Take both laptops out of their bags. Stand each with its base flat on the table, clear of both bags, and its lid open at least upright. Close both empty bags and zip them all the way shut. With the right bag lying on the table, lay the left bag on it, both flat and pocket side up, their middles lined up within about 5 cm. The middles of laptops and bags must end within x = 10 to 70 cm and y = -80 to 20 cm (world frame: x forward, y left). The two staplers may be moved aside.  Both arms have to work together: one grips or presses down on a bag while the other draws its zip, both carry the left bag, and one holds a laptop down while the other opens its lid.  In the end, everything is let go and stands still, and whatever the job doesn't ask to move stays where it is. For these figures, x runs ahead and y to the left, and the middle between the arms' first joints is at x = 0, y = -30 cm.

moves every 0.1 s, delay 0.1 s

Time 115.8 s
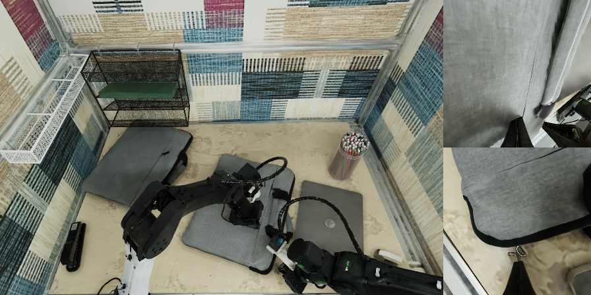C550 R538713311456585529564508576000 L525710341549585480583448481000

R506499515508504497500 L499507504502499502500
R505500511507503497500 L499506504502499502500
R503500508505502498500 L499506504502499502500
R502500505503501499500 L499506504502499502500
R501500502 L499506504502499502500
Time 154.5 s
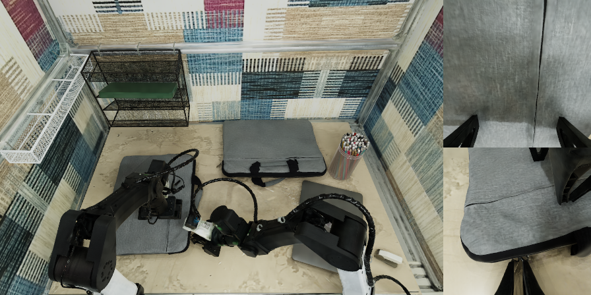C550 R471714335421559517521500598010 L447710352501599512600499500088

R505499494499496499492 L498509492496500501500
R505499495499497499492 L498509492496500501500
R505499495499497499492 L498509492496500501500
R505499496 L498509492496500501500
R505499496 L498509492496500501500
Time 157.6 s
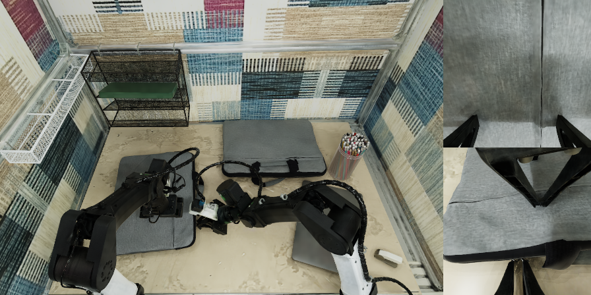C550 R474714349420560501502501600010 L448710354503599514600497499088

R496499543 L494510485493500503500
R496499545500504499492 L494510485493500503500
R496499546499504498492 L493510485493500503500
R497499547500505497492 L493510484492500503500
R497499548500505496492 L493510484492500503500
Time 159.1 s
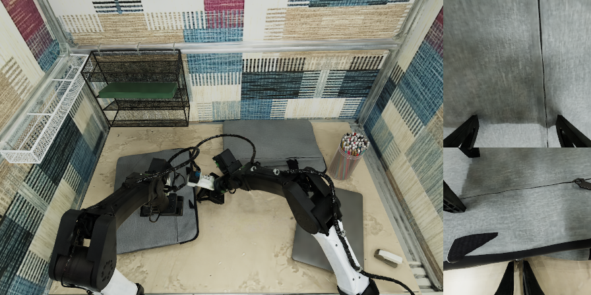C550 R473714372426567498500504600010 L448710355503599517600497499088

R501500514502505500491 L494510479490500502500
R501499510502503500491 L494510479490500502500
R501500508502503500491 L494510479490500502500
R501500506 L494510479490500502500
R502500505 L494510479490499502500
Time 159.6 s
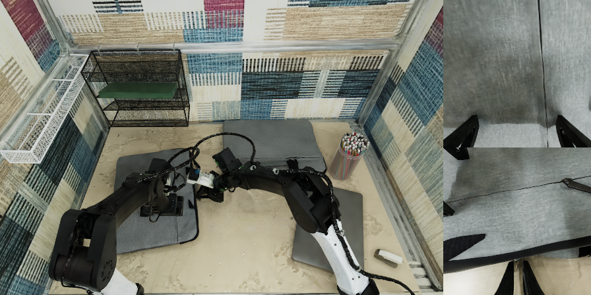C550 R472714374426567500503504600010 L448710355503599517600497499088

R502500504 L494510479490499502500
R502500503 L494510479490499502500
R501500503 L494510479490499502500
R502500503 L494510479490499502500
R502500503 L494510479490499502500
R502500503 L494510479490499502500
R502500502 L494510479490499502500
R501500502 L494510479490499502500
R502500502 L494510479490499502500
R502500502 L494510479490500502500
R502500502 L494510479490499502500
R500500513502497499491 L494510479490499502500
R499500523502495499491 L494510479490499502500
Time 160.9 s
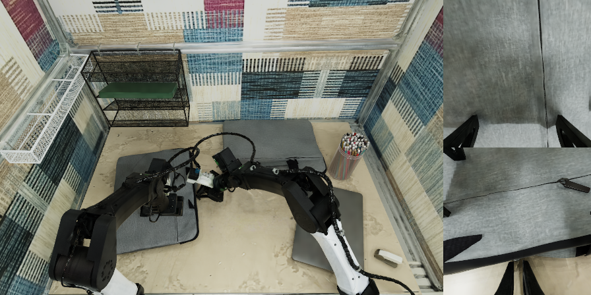C550 R472714375426567501504503600010 L448710355503599517600497499088

R498499531502493498491 L494510479490499502500
R499499530502491498491 L494510478490499502500
R500500528501490497492 L494510477489499503500
R501500526501489497491 L494510476489500503500
R500500525502494498491 L495510476489500502500
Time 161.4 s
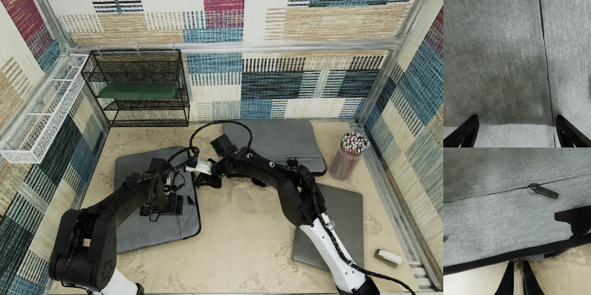C550 R470714390427568497498503600010 L447710356502598518600499499088

R499500523503499499491 L495510476489499502500
R498500523504504501491 L496510476489499501500
R496499529506508503491 L496510477489499501500
R494499535508511505492 L496510477489499501500
R493498541511514507491 L496509477489499501500
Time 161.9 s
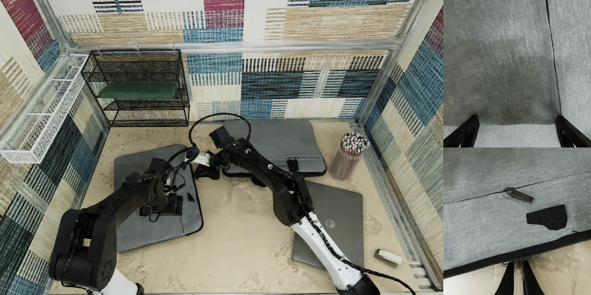C550 R469714397427568500501502600010 L447710356501598518600499499088

R491498546513515510491 L496509477489499501500
R491498549514516511492 L496509477489499501500
R491497549515516511491 L496509477489499501500
R491497551518516511492 L496509477489499501500
R494497542517511509492 L496509477489499501500
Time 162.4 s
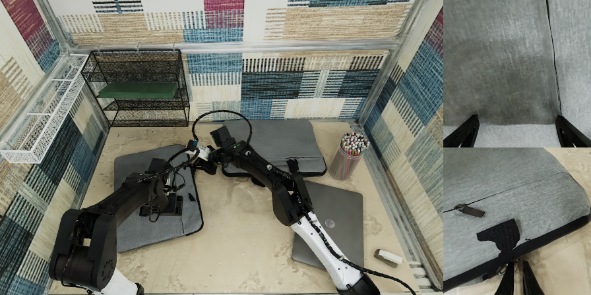C550 R466714410422560518521498598010 L447710356501598518600499499088

R496498531515507505492 L496509477489499501500
R499498522513504503491 L496509477489499501500
R500499517512502501491 L496509477489499501500
R500499515512501500491 L496509477489499501500
R501499513511500500491 L496509477489499501500
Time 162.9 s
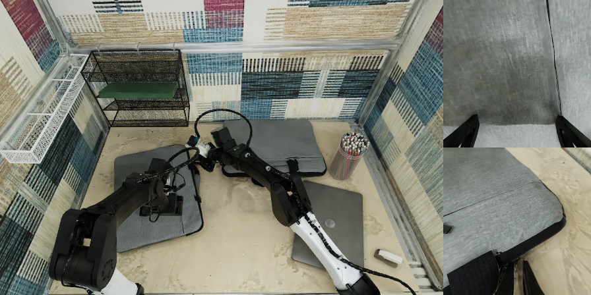C550 R465714414421555525528496596010 L447710356501598518600499499088

R501499512511499500491 L496509477489499501500
R501499510510499499491 L496509477489499501500
R501499508508499499491 L496509477489499501500
R501499505506499498491 L496509477489499501500
R501499503504500498491 L496509477489499501500
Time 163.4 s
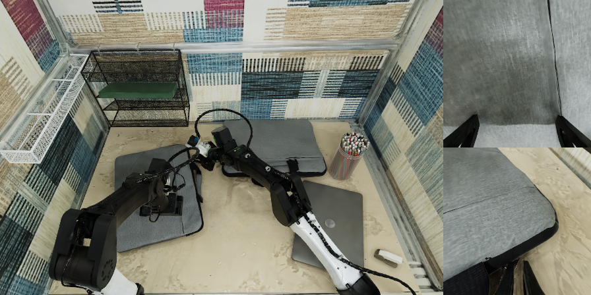C550 R465714417420552529528488595011 L447710356501598518600499499088

L496509477489499501500
L496509477489499501500
L496509477489499502500
L496509477489499502500
L496509477489499502500
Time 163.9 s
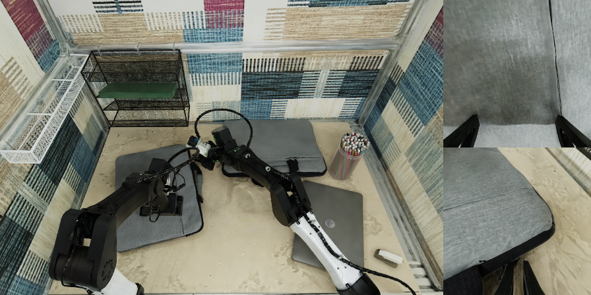C550 R465714418421552531528485595011 L447710356502598518600499499088

L496509477489499502500
R500500498 L496509477489499502500
R500499498 L496509477489499502500
R500500498 L496509477489499501500
R502500500 L496509477489499501500
R505500501499499500491 L496509477489499502500
R507500503 L496509477489499502500
R509501504 L496509477489499502500
R510501505 L496509477489499502500
R511501505 L496509477489499502500
R513501505498500500491 L496510477489499502500
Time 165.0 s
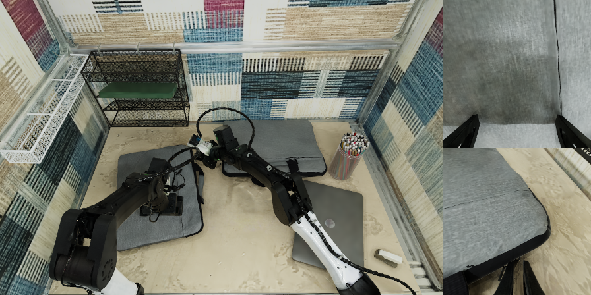C550 R468714420422553533529484594011 L447710356502598518600498499088

R515501505496501499491 L495510477489499502500
R517501502494501498491 L495510477489499502500
R519502500492501497491 L495510477489499502500
R514502497492501498491 L494510477489499502500
R509502493492500498491 L494510476489499503500
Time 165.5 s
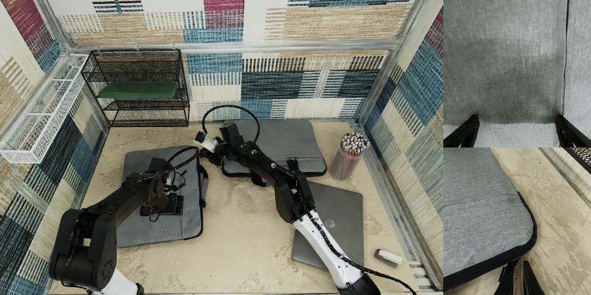C550 R474714424424554535531483594011 L448710356503598518600497499088

R505502490492500499491 L494510477490499503500
R501502488492499499491 L493510477490499503500
R500502487491499499491 L494510477490499503500
R499502486492498499491 L494510477490499503500
R499502486492498499491 L494510477490499503500
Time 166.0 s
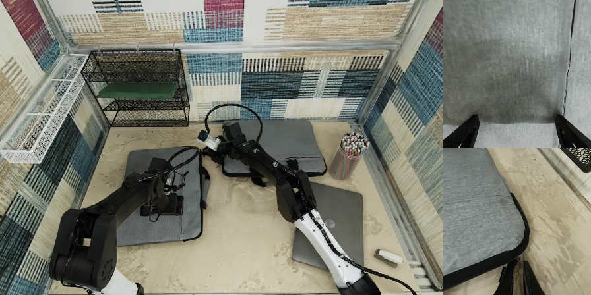C550 R475714425424555536532483593011 L448710356503598518600497499088

R499502487492499500491 L494510477490499503500
R498502488492499500491 L494510477490499503500
R497502489493499501491 L494510477490499503500
R495501491494498502491 L494510477490499503500
R494500492496498502491 L494510477490499503500
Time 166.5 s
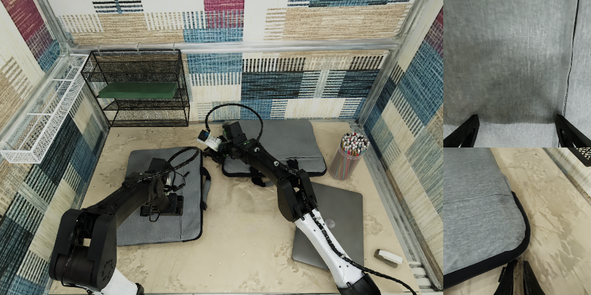C550 R477714424426557535532485594011 L448710356503598517600497499088

R494500492496498502491 L494510478490499503500
R494501493497498503491 L494510478490499503500
R494500494498498503491 L494510478490499503500
R494501495498498502491 L494510478490499503500
R494501495 L494510478490499503500
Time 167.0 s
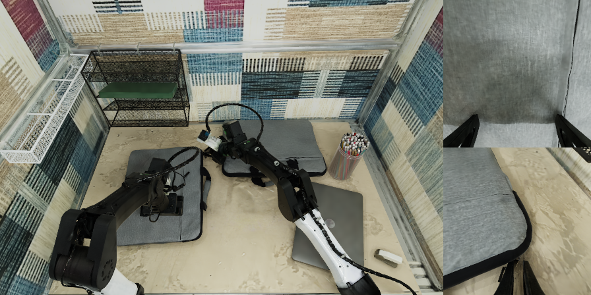C550 R477714424426558534533487594011 L448710356503598517600497499088

R495501496 L494510478490499503500
R495501498 L494510478490499503500
R495501498 L494510478490499503500
R495501498 L494510478490499503500
R495501499 L494510478490499503500
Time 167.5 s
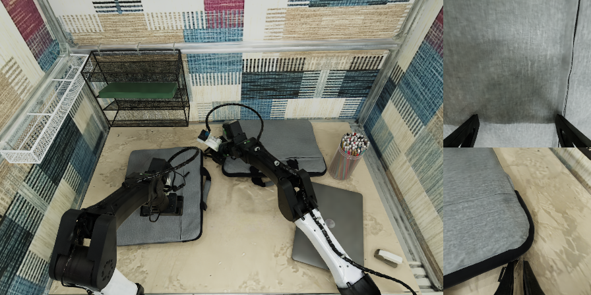C550 R477714423426559532532490594011 L448710356503598517600497499088

R495501499 L494510478490499503500
R495501499 L494510478490499503500
R495501499 L494510478490499503500
R495501500 L494510478490499503500
R495501500 L494510478490499503500
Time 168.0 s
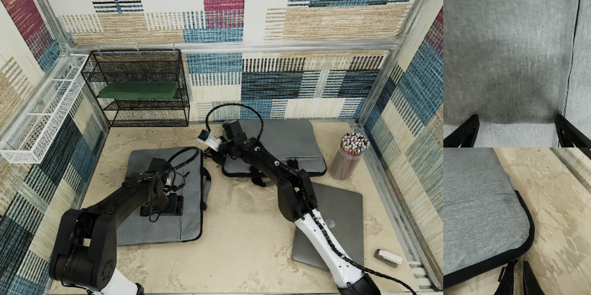C550 R477714423426559532532490594011 L448710356503598517600497499088

R496501499 L494510478490499503500
R497501499 L494510478490499503500
R498501500 L494510478490499503500
L494510478490499503500
L494510478490499503500
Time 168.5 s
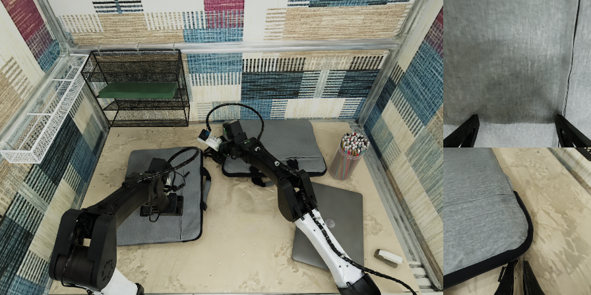C550 R477714423425558532532490594011 L448710356503598517600497499088

R499499500501500500514 L496506483490499503500
R499498500501500500510 L497502489490499503500
R500498500501500500507 L499498494490499503500
R500494500 L500495499491499502500
R503478498 L500485499494499502500
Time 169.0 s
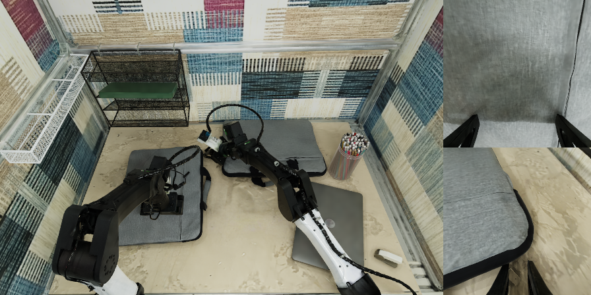C550 R476715424424557532532489594020 L448710356502599511600498499088

R507461496 L500475498496500502500
R515447491496502499500 L500466499
R520435486493502500500 L501459505
R531428472482505503509 L502465507504500500500
R541425461471508506509 L502473506505500500500
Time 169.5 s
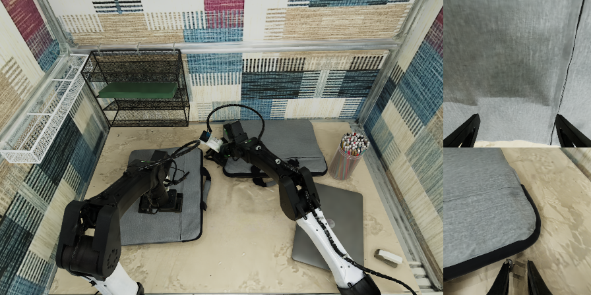C550 R480711418426562527532497595023 L447704354500600503600500500088

R548428451463511508513 L501479506505500500500
R549433449460513510508 L502480508507500500500
R545446445457514511509 L502480510508500500500
R539456443455514512505 L502480511508500500500
R531464446456516513500 L516482524509502502489
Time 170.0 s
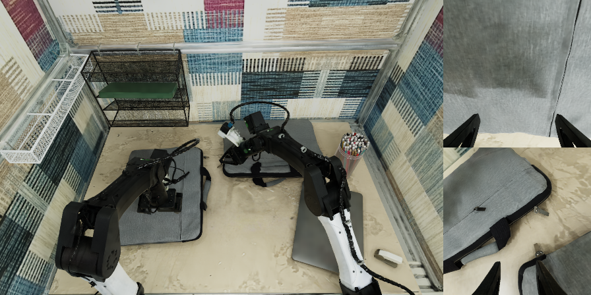C550 R499698400424565507545545577040 L447702353500600503600500500088

R525466450457518515500 L528489536509503504489
R521467453458520516500 L540499541507504506483
R518465459461521517500 L542510541504504507489
R516463464463521518500 L539513541504502508484
R516463467465521518500 L537510543506502508489
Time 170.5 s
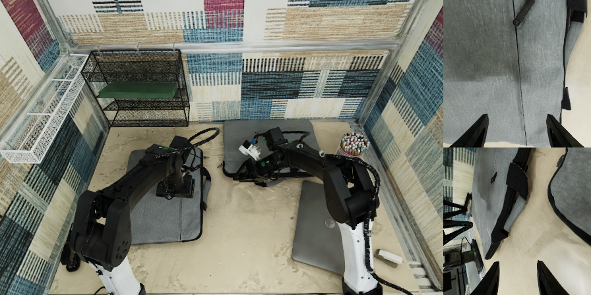C550 R509700378416554492551583523040 L462699367496599513600505494063

R509463482477515515500 L537508544506502508484
R502462496490509511500 L538508543506502508489
R496462507500504508500 L538510541505502509483
R497466506504502506500 L537512538504503509488
R499468504504501505500 L522512524502502508494
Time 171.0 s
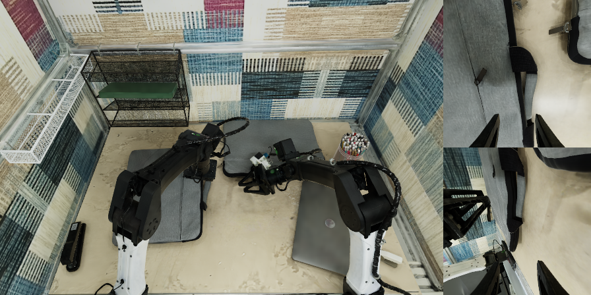C550 R512699372411545492545589496040 L478698384491597523599511490039

R499470503505500504500 L507512509499500506500
R500474503505500504500 L496511499498499505500
R500482503504500502500 L496510499498499504500
R500492503 L498510501499500503500
R500498503 L499510502499500503500
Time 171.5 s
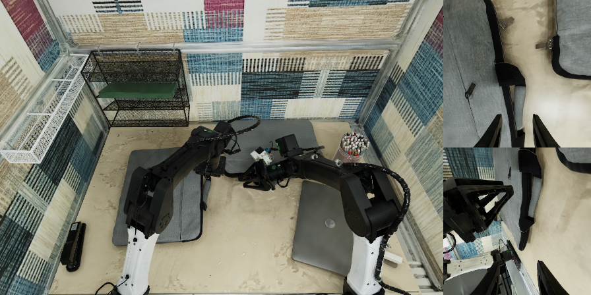C550 R511691373409541495541591500040 L483699388487596524598516489036

L500510502
L500508501
L500504500
R501502500
R501502499
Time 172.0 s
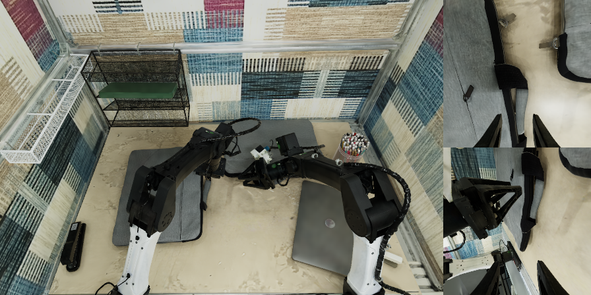C550 R511690374409541495541591500040 L482702388485596523598518489036

R501502499
R500502500
hold
L501506501
L501513501
L501518501
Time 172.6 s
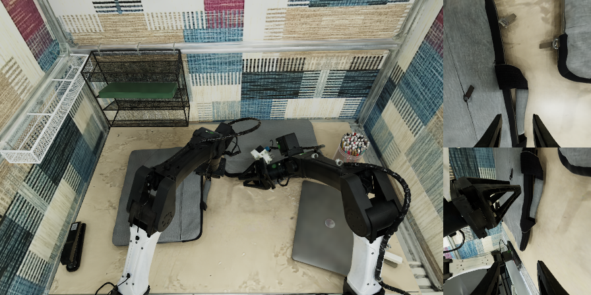C550 R511690373409541495541591500040 L482702389485596524598518489036

L500524500
L499523499
L499522500
L499520499
L499520499
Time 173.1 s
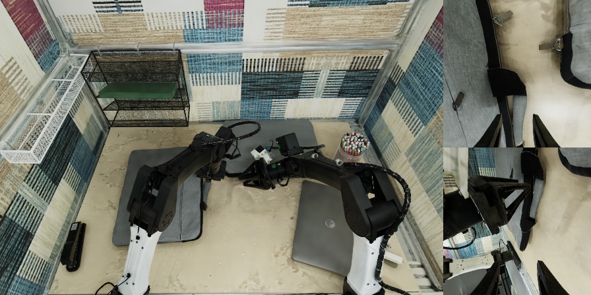C550 R511690373409541495541591500040 L483707389485596524598517489036

L499517498
L499514498
L499511498
L498509497
L498509497
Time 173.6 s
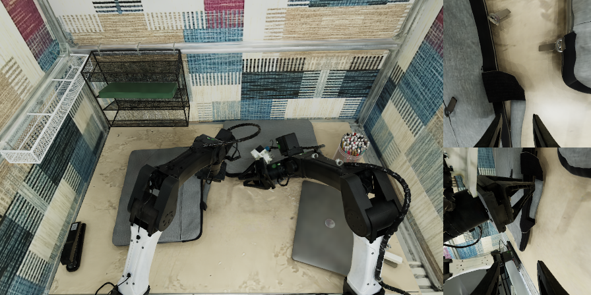C550 R512690374409541495541591500040 L483709389486596525598517490036

L498509496
L499508497
L499506498
L500503499
hold
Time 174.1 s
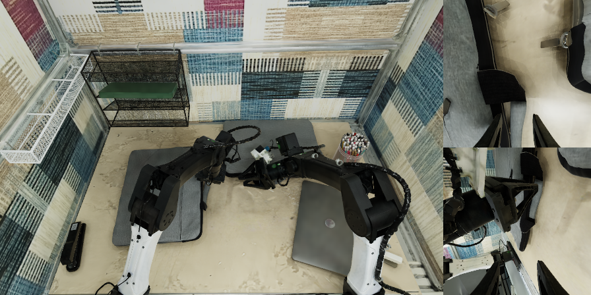C550 R512690374409541495541591500040 L482711388485596523598518489036

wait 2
L500502500
L500504500
L500506500
L500507500
L500507500
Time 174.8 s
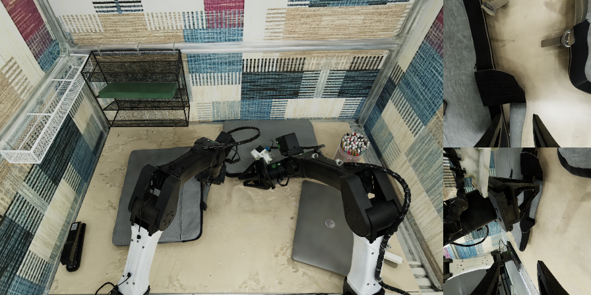C550 R512690374409541495541591500040 L482712388485596523598518489036

L501507500
L501507500
L501507500
L500508500
L500507501
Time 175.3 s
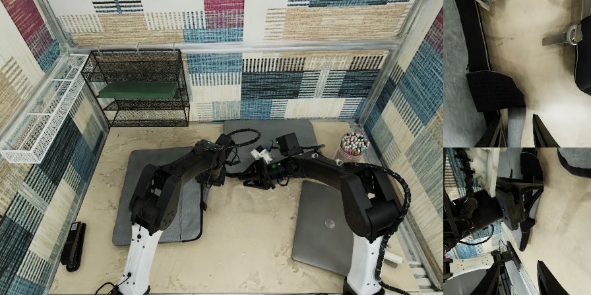C550 R512690374409541495541591500040 L482715388485596523598518489036

L501505501
L501503501
hold
hold
hold
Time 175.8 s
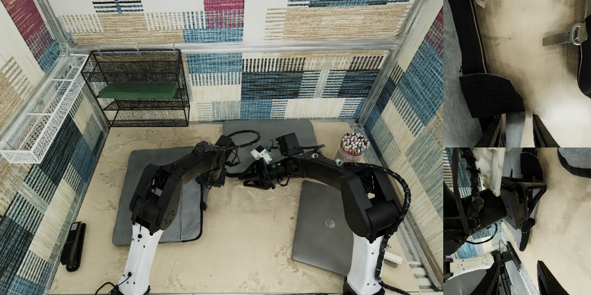C550 R512690374409541495541591500040 L482716388485596524598518489036

L500501499500501500465
L500501499500501500465
L502500499500501499484
L502499499499502499487
L502500499499502499487
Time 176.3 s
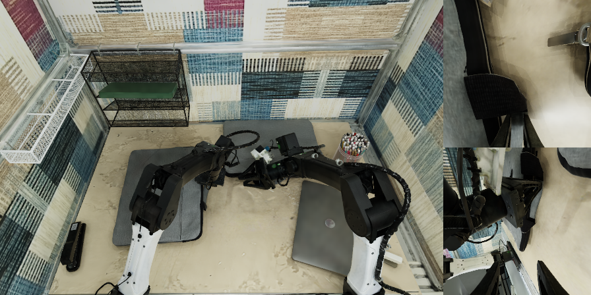C550 R512690374409541495541591500040 L481717389484596524598519490014

L502499500500502499487
L502499500
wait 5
L501493500500501498490
L501486500500501497490
L502480497500502495490
L502475494500502494490
L503470487501503494490
L504466481501504494490
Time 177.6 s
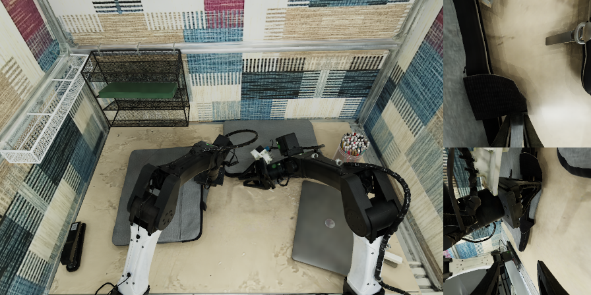C550 R512691374409541495541591500040 L482715388488596523598515489014

L504466476501504494490
L504466475501503494490
L503467474501502495490
L501466474501501496490
L499465475501501496490
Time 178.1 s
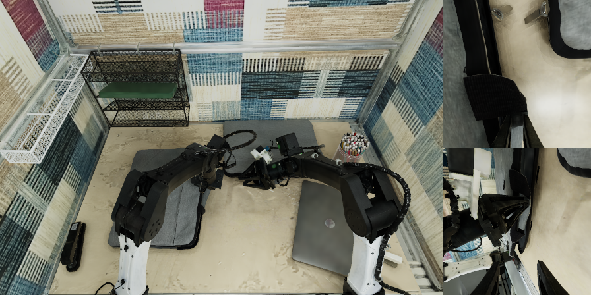C550 R512691374409541495541591500040 L484707379501597523598504479014

L497464476501500497490
L491456482501498495490
L485448488501496493490
L483453493502495495490
R489503494500502499500 L479449497502494494490
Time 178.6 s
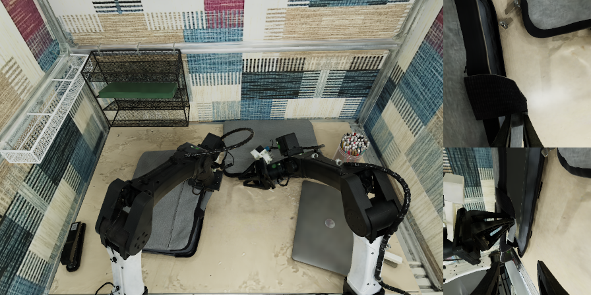C550 R512691374409541495541591500040 L485697372514597521596492474014

R479507488500504498500 L476445500502493494490
R478508487500504498500 L478448501502493496490
R474505484500504497500 L475446501503493496490
R476497489503506498500 L472449500503493497490
R478496491504507499500 L470450501503493497490
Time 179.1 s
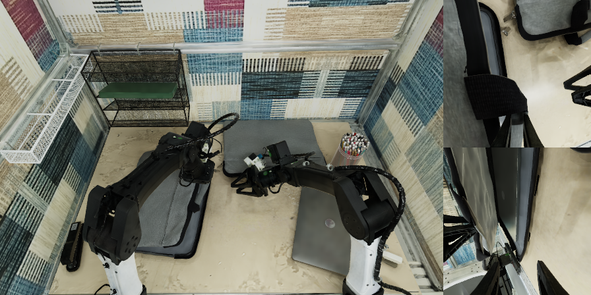C550 R503696369411545496545589496040 L482685372526595518594479474014

R485493494503506500500 L473457501504493500490
R487490497504505500500 L475461500504493502490
R489488499504505500500 L476464499504493503490
R489490496504504500500 L476464500504493502490
R490491494504504501500 L475464500504493502490
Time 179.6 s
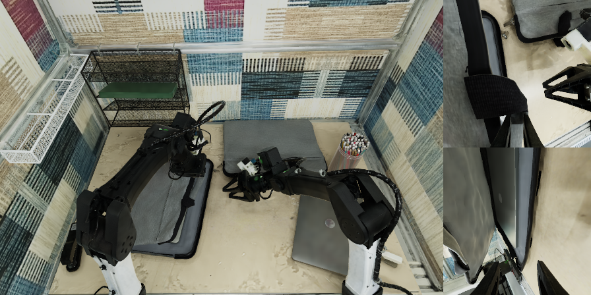C550 R497698366412548499548588494040 L478678373533593517592472475014

R492491494504503501500 L476466500505493503490
R493490495504503501500 L477468499505493504490
R492488496504503501500 L477469499505493504490
R492488496504503501500 L477468500505493504490
R494489496503502501500 L478469500505493504490
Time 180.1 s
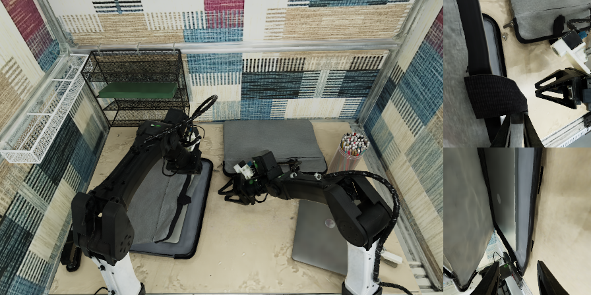C550 R495699365413549501549587493040 L477675373536592516591468475015

R497488497503502501500 L479471500505493505490
R499488498503502502500 L480474499505493506490
R499488498504501502500 L480476499505493507490
R499488497504501502500 L481476500505493507490
R499488497504501502500 L481477500505492507490
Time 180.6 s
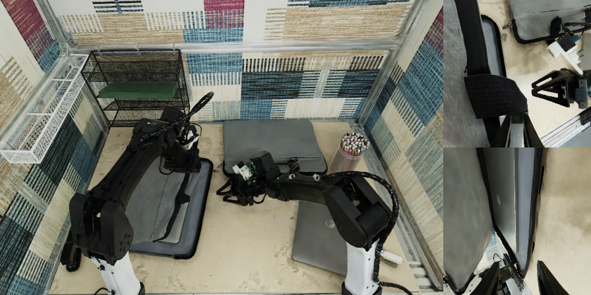C550 R494699364413549503549587493040 L476673373538591516591466475015

R499488498503500502500 L481477500505492507490
R499492500 L483480500505493506490
R500497501 L486485502505494506490
L491491504504495505490
L495497507503497504490
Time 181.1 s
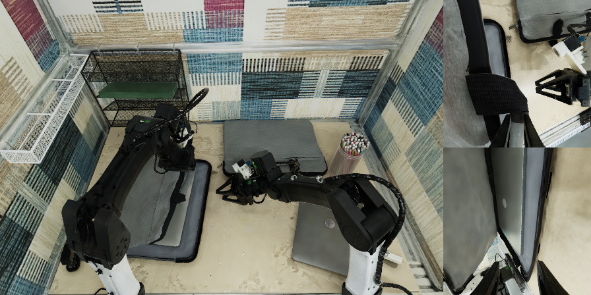C550 R493696364412548504548588495040 L472667371534592519593470479016

L498500508503498502490
L499502507
L500502507
L501502506
L501502506
